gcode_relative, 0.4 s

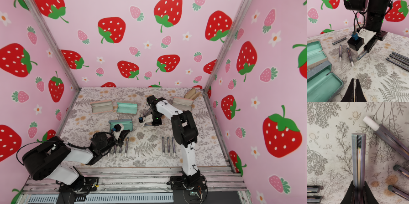R 361 -125 46, 4 4 -100, 99 11 4, 14. L 265 53 114, 66 -73 -19, -74 -67 1, 3. Camera -148 -78 893, 65 -3 -76, -2 -100 3

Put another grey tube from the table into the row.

T1 G91 G1 X-1.3 Y2.8 Z7.4 A0.6 B2.3 C-16.1 S0.0
T2 G91 G1 X0.1 Y-7.3 Z0.1 A0.0 B0.0 C0.0 S3.3
